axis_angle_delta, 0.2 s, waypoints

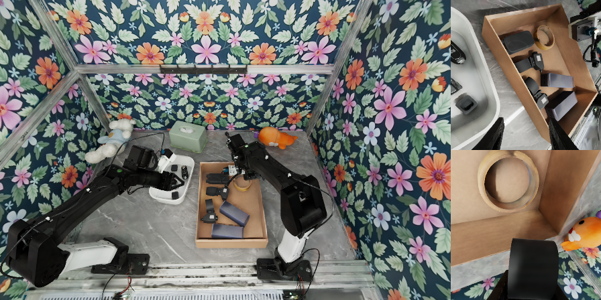R 350 -200 139, 38 -31 -87, 92 13 36, 35. L 254 109 181, 28 -66 -69, -44 -73 52, 50. Camera -157 -83 882, 64 1 -77, 3 -100 1

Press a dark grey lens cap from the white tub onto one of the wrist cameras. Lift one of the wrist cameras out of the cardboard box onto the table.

right position: 3.3 -5.6 -0.2; rotation: 0.59 0.34 -0.73 22.7; gripper: 0.0
left position: 0.9 2.5 -3.0; rotation: 0.54 0.60 0.59 20.1; gripper: 5.1
